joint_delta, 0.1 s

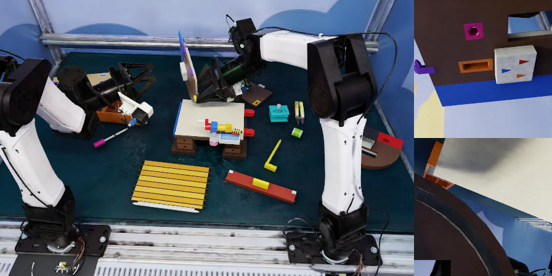R joints 26 116 93 -39 -53 101, 360 15 151, -10 83 -55, -90 -31 -30, 41. L joints -4 96 29 81 51 101, 360 143 207, 54 -83 12, 36 10 -93, 56. Camera -296 -34 686, 67 3 -74, 4 -100 0

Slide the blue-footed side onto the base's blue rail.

R505478509517473497459
